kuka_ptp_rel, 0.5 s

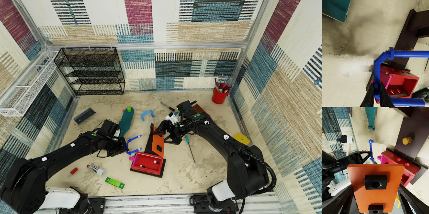R joints 23 84 64 -43 -48 40, 256 -63 191, -2 80 -60, -11 -60 -79, 76. L joints -28 79 47 -35 15 -42, 244 122 88, 19 -41 -89, 14 -89 44, 9. Camera -122 -65 881, 63 0 -77, -3 -100 -2

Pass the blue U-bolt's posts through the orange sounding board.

R: PTP_REL {A1 2.73, A2 1.24, A3 -1.98, A4 6.11, A5 1.42, A6 3.78}
R: GRIP(34.1)
L: PTP_REL {A1 -3.98, A2 -0.68, A3 -0.33, A4 0.60, A5 2.01, A6 -1.01}
L: GRIP(0.0)
